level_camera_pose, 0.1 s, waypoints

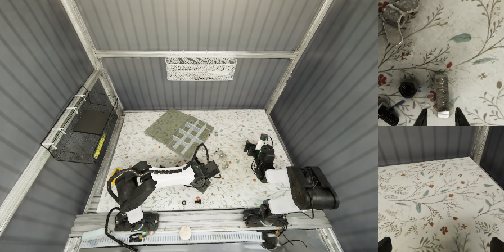R 396 762 499, 18 29 94, 98 1 -19, 94. L 61 830 283, 14 97 19, 77 1 -64, 27. Camera 880, 0 77 63, 100 0 0
R599691375518529594598501481094 L515707321514597519577501436027

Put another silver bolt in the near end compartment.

L517712322514597519577501436026
